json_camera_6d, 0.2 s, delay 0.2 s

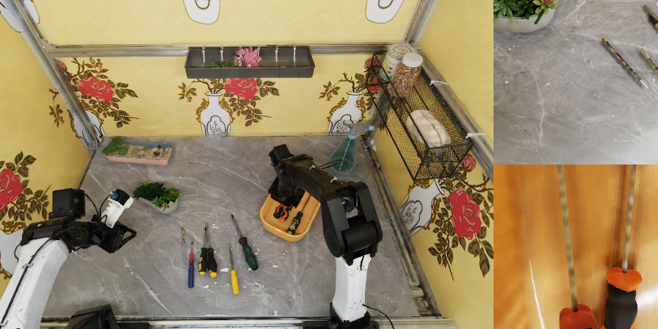R 124 126 975, -1 49 87, 86 45 -25, 16. L -331 189 804, 38 18 91, 86 30 -42, 32. Camera 889, -1 -63 -77
{"right": {"position": [0.124, 0.126, 0.975], "rotation": [0.515, -0.746, 0.422, 0.857, 0.451, -0.248], "gripper": 0.016}, "left": {"position": [-0.331, 0.189, 0.804], "rotation": [0.346, -0.937, 0.042, 0.857, 0.297, -0.422], "gripper": 0.032}}

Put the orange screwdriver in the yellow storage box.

{"right": {"position": [0.121, 0.132, 0.991], "rotation": [0.515, -0.754, 0.407, 0.857, 0.461, -0.232], "gripper": 0.000}, "left": {"position": [-0.331, 0.189, 0.804], "rotation": [0.345, -0.938, 0.041, 0.856, 0.297, -0.423], "gripper": 0.032}}
